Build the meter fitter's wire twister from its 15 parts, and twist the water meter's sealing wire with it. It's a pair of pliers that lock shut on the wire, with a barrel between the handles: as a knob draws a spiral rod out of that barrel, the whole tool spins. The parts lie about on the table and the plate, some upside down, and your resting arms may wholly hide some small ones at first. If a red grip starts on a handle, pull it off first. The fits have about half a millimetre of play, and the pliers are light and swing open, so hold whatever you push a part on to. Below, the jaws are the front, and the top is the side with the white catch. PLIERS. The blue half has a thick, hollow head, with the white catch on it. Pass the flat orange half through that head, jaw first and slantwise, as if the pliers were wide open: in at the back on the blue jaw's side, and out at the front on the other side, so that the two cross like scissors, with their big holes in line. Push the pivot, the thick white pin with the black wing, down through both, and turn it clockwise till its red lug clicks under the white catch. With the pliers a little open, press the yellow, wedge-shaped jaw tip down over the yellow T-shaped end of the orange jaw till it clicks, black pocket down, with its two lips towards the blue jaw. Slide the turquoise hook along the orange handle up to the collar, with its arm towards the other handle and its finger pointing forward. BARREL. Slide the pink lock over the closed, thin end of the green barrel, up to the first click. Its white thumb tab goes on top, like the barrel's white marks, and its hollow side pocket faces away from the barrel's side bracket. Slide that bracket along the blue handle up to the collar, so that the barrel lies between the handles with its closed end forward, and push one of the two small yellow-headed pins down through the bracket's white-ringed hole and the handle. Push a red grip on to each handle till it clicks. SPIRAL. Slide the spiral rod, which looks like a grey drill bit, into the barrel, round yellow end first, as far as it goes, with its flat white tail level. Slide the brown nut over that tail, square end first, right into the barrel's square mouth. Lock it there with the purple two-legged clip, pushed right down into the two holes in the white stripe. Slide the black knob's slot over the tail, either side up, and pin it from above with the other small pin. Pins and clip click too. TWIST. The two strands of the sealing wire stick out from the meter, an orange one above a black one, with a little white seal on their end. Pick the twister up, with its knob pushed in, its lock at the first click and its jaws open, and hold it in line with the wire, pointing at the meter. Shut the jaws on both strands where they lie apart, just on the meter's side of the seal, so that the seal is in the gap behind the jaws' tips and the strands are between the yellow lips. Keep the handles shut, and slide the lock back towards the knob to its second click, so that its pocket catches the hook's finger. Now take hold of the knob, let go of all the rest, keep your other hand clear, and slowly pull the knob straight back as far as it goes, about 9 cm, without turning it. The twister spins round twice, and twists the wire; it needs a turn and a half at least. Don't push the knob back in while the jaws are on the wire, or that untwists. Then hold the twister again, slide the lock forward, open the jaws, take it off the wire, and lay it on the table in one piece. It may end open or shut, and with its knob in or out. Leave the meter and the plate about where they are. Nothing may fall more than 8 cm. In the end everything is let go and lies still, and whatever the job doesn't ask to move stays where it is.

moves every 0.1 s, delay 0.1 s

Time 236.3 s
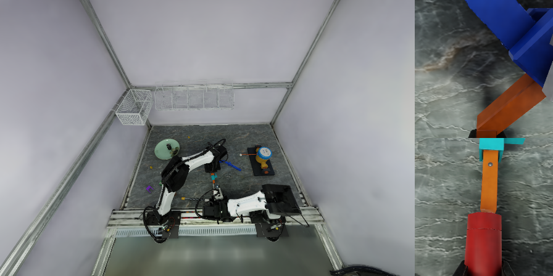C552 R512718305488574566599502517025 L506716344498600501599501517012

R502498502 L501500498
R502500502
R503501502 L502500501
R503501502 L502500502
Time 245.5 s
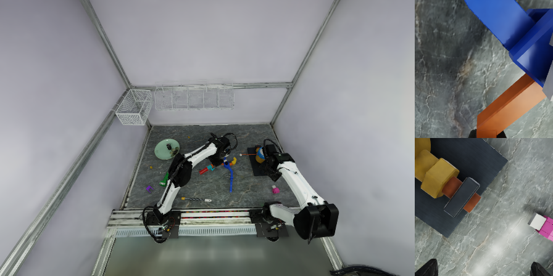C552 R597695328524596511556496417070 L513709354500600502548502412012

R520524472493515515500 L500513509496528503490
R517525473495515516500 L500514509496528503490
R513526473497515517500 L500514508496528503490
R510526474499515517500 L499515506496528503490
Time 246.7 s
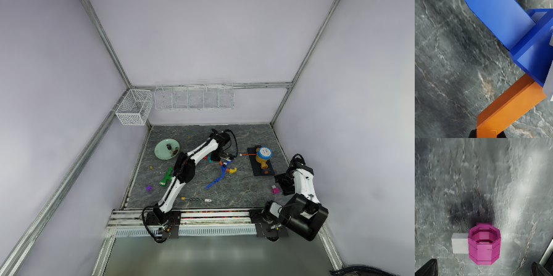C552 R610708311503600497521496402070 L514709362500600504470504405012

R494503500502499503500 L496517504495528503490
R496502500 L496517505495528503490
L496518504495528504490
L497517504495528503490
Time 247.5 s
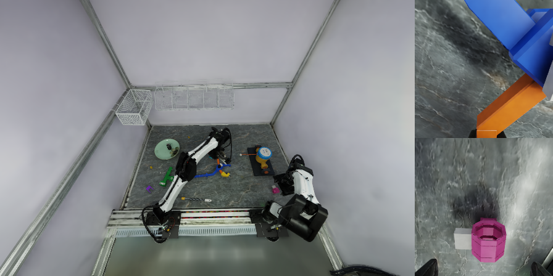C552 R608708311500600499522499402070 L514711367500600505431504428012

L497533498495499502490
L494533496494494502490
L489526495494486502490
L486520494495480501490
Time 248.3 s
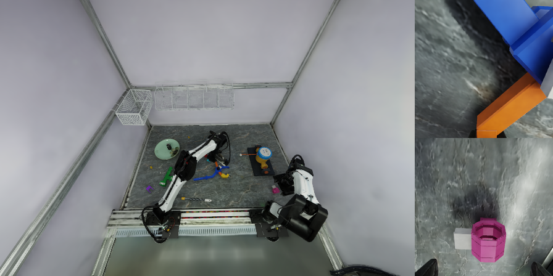C552 R608708311500600499522499402070 L510719365498600501445500417012

L492502496498486499490
L492502495498488500490
L492501494497489500490
L492502495497491500490
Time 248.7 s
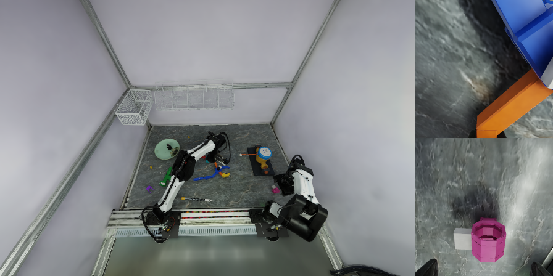C552 R608708311500600499522499402070 L508719364498600501454500411012

L493502496497494500490
L495502496498496500490
L497501496498497500490
L497501496498498500490
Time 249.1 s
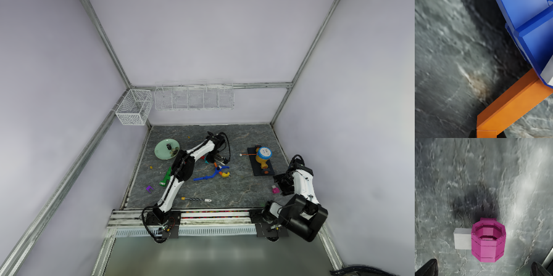C552 R608708311500600499522499402070 L507719364498600501458500409012

L497502497498498500490
L497502497498498500490
L498501497
L498501497
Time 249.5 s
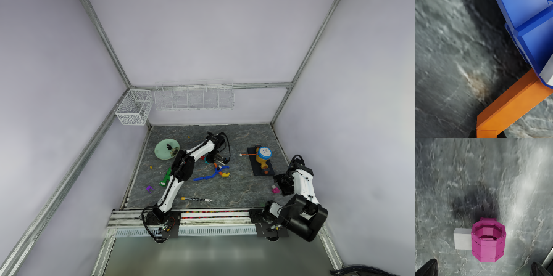C552 R608708311500600499522499402070 L507719364498600501459500409012

L498501497
L499501497
L499501498
hold
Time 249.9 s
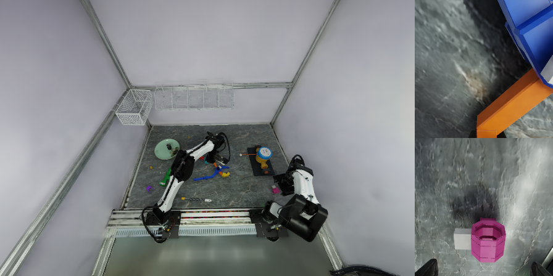C552 R608708311500600498522499402070 L507720364498600500460499408012

hold
R501507504501500500500 L500500499499501500514
R502513507502500499500 L500500499499501500508
R501522508 L499499499499500500506
R500527508 L500498500
R500523506 L500491501501500501500
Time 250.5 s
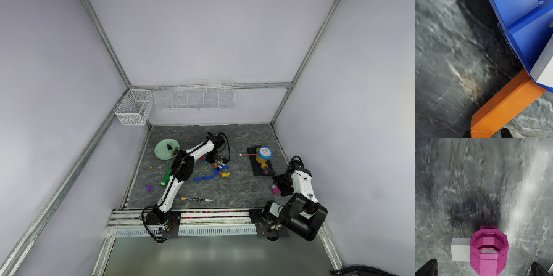C552 R608714311500600498522498402070 L506719363498600498460498408020

R500517505501500500500 L499485501
R501508506 L495472503501497500500
R500504505 L493461506502495499500
R499502503 L481460510503489498500
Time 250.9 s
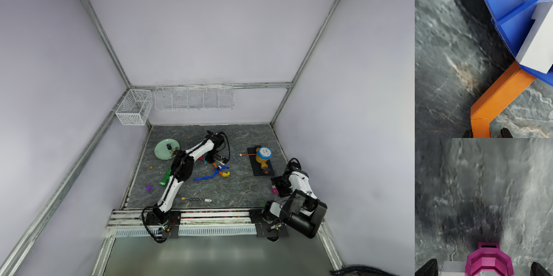C552 R608718312501600499521499402070 L505714363497600498461497408020

R498502502 L470466513504485497500
R498502501 L468478511502485497500
R498502501 L465488508501484498500
R498501501 L466495505500484498500
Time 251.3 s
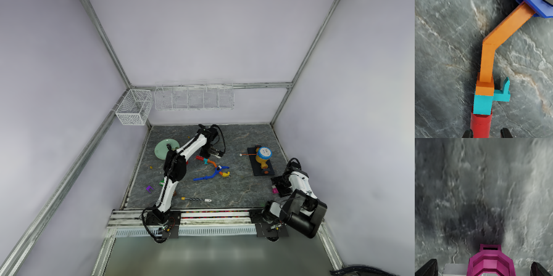C552 R609718312501600500521499402070 L494703366501600501476502403020

R498501501 L469497504500484498500
R498501501 L468494505502483497540
L467492505504482496540
L469494504503484497524
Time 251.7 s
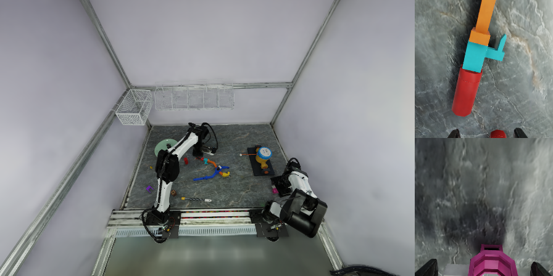C552 R608718312501600499522499402070 L482700365502600500494500400059

L469494503504483497500
L468496502503483496500
L471499499502484497500
L469498499503483497500
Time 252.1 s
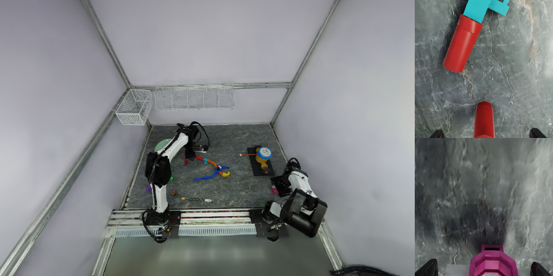C552 R608718312501600499521499402070 L469697363504600501512501401062

L469499497504482497500
L473501497503484497500
L471501495504483497500
L471502495504482496500
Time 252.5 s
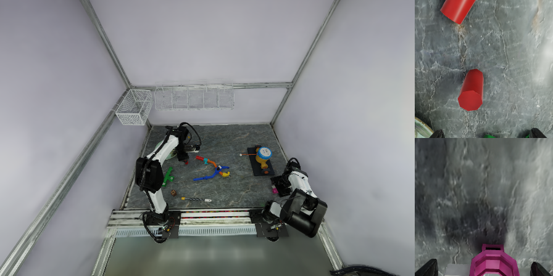C552 R608718312500600499521499402070 L458695359506600504529502404062

L475504494503485497500
L474503494503483497500
L474505492504482497500
L477507492503484497500
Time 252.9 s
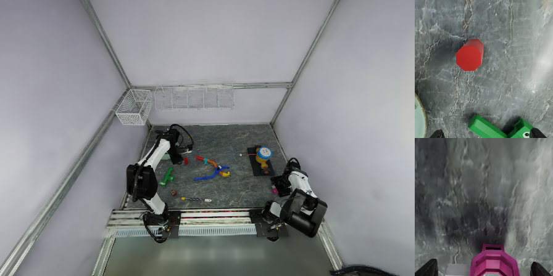C552 R608718312500600499522499402070 L448695353507600506546502411062

L476507490503483497500
L476507489504482497500
L480509491503485498500
L480509488503484498500
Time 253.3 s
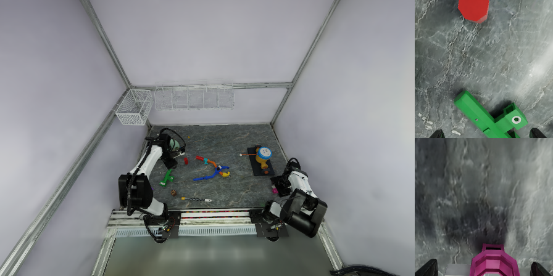C552 R608718312500600499522499402070 L439696346508599509562502422062

L479511487504482497500
L482511490503485498500
L482512488504483498500
L482513487504482497500
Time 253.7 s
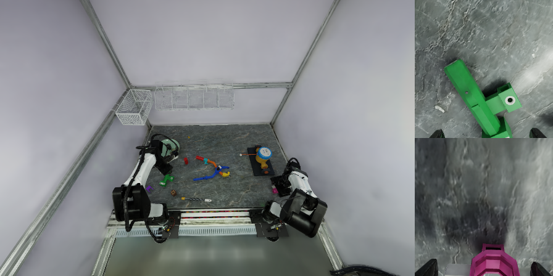C552 R608718312500600499522499402070 L433698339508599513574502433062

L485514489503485498500
L484514487503483498500
L486515488504483498500
L488515489503485498500
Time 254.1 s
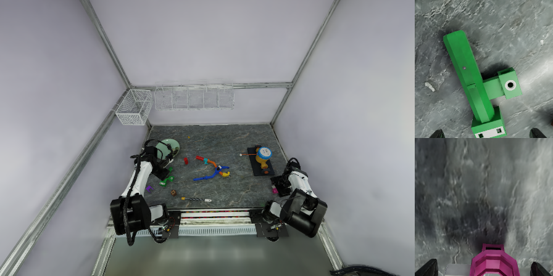C552 R608718312500600499522499402070 L428702330508598516585501448062

L489513492503486498500
L491513495503488498500
L492515494503488498500
L493513495502490499500
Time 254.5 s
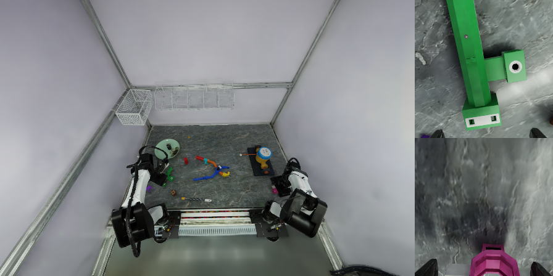C552 R608718312500600499522499402070 L425705324508598518592500461062

L494510499503492500500
L494508501502494500500
L495508502502495500500
L495508502501495500500
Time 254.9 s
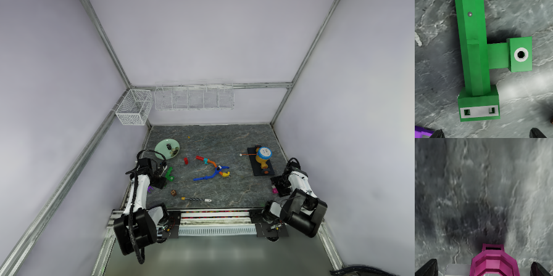C552 R608718312500600499522499402070 L424707321507598520595500468062

L495509501501496500500
L495509501501495500500
L495508502501496500500
L496506505
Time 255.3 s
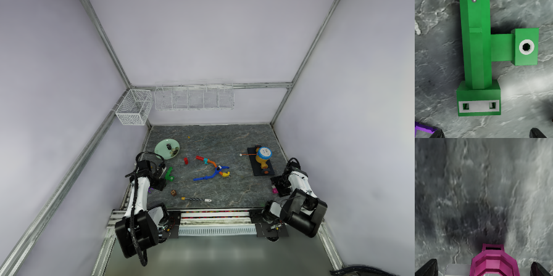C552 R608718312500600499522499402070 L424709319506598520596499472062

L497504507
L497504507
L497504507
L497504507
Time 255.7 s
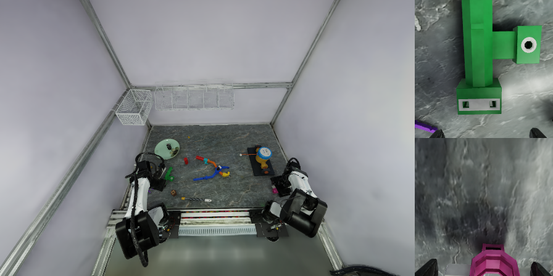C552 R608718312500600499522499402070 L424709319506598521596500473062

L498504506
L498503504
L499501502
hold
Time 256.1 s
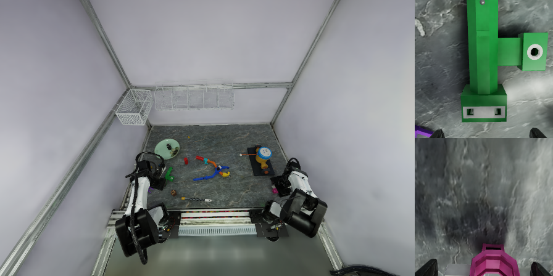C552 R608718312500600499522499402070 L423710321506598521596500473062

hold
hold
hold
R500500500500500500460 L499505503501500500500
R500500500500500500460 L499509507503500500500
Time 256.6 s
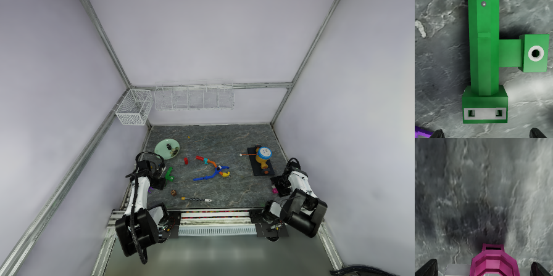C552 R608718312500600499522499402052 L423710321506597522596500473062

R499491497499500501460 L499516509503500500500
R497484496498500501460 L499517510504500500500
R498480496498500501460 L499514510504500501500
R500476500500500500460 L499510509504500501500
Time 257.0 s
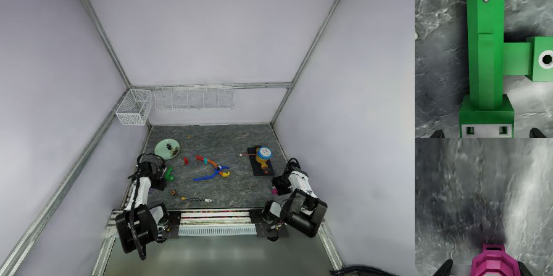C552 R607717311499600497522497402047 L423716322506597522596500474062

R502477502 L500506508503500501500
R501480501 L500506506
R501482501 L501505504
R502483502502500499490 L501505503
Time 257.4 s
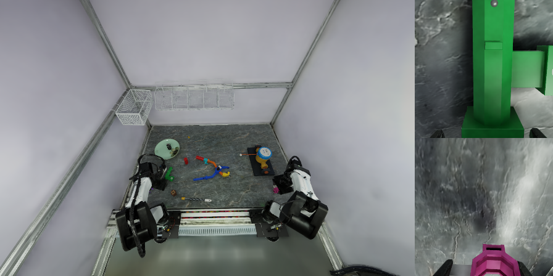C552 R607712311498600497522497402047 L423718323506597524597500475062

R502484503 L501504502
R503487504503500498490 L502505501500501500500
R504490505503500498490 L502507500
R504491505503500498490 L502506500
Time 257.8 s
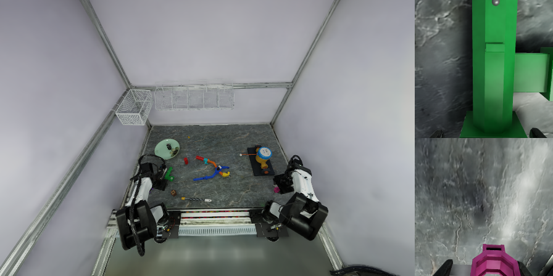C552 R607711311499600497522498402047 L423719323506597524597500475062

R504492505503500498490 L502503501
R504492505503500498490 L502500502
R504492505503500498490 L501500502
R504492505503500498490 L502500501
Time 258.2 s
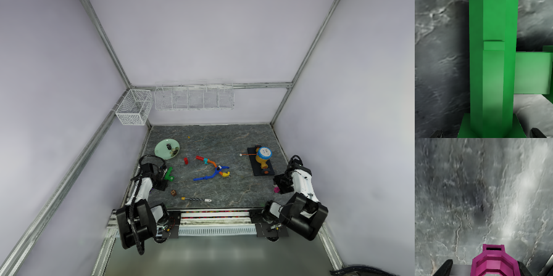C552 R607711311499600497522498402047 L423720323506597524597500475062

R504492505503500498490
R503493504
R502495502
R501498500
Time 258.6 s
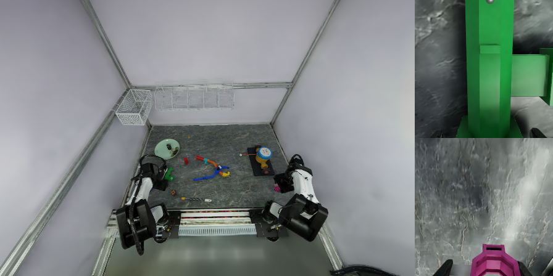C552 R608709313500600500522500402047 L423720323506597524597500474062

hold
hold
hold
R497494509502499499490 L499500500499500500460
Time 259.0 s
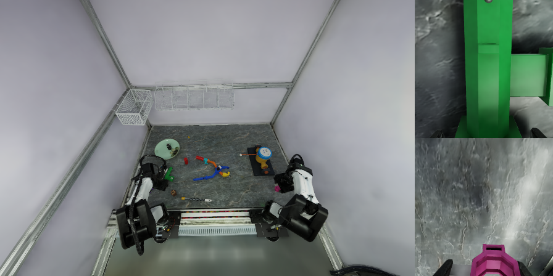C552 R608709312500600500522500402047 L423720323506597524597500474062

R494488517504497499490 L499500500499500500460
R488481527507495498490 L501493498499500499460
R484478531508495498490 L502487497498500499462
R481479530509495499490 L503482495497500498462
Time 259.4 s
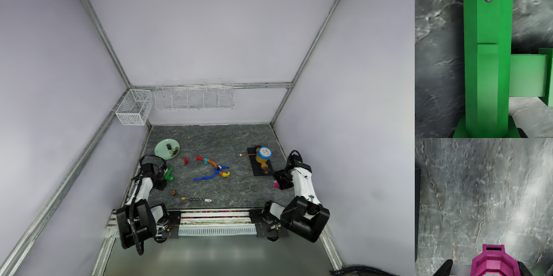C552 R605703319503600506529505404047 L424720323507597523597499474039

R475476533510494500490 L510469502500501495462
R469473537512493501490 L518457511503501492490
R466472536512493502490 L529457517505503488490
R467475531511495503490 L538464518505504484490
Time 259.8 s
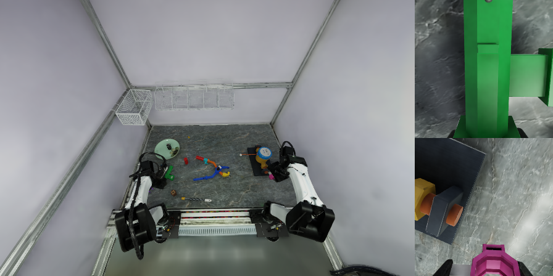C552 R596694330503598518541516410047 L427711325511596524596496472039

R470480526509496504490 L540473514503504483490
R468483523508496505490 L542475512501505482490
R466483523508495505490 L542474513501505482490
R465483523508495505490 L542474513501505482490
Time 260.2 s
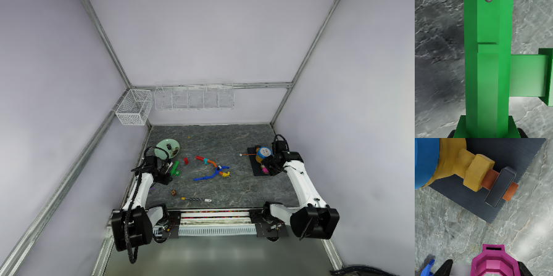C552 R586687337498596527548524415047 L439705328527593523592482465039

R463482522509494506490 L543474510500505481490
R462482522509495506490 L543474508499505481490
R461482521509495507490 L542474507499506482490
R459482519509494507490 L543474505498506482490
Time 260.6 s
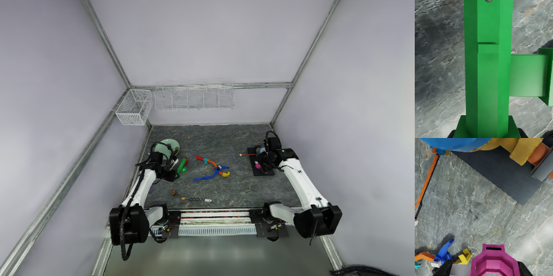C552 R574682341491594532554531422047 L451700330542589520586468460039

R458482518508494508490 L543475503497506482490
R458482516508494508490 L542475502496506482490
R456482514508494509490 L542476500495506482490
R455483511507494509490 L542476499494507482490
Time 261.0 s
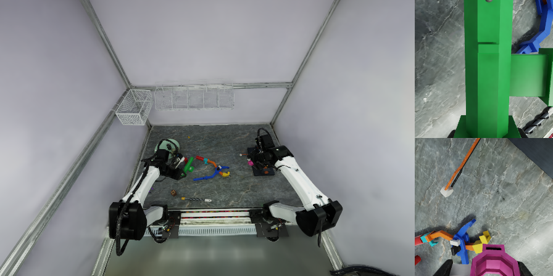C552 R562677343483592535559538429047 L463696330555583512578455457039

R454484509507494509490 L541476498494507483490
R454483507506494510490 L541477497493507483490
R453483505506494510490 L541477495493507483490
R454483504506494510490 L539477495493507484490
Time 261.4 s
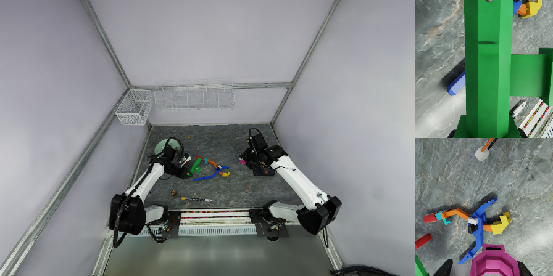C552 R549673341474589536563544436047 L474694327565576500568442456039

R453482502505494511490 L538477494492507484490
R453483499505494511490 L538477493491507484490
R455483499505494511490 L536478493491506485490
R466486502504496509490 L527480496494504487490
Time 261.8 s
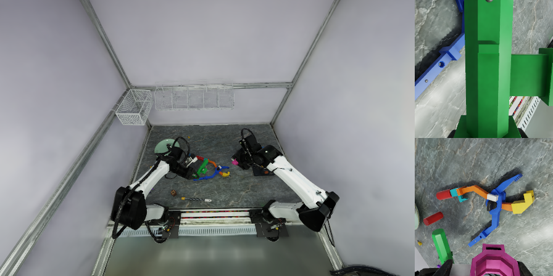C552 R536669338464587535566550443047 L484692324571569487559431459039

R473491506504498508490 L525480496495504488490
R476495508504499507490 L524480496495505488490
R476498507504498506490 L525481494494506489490
R477499508503498505490 L523482495494505489490
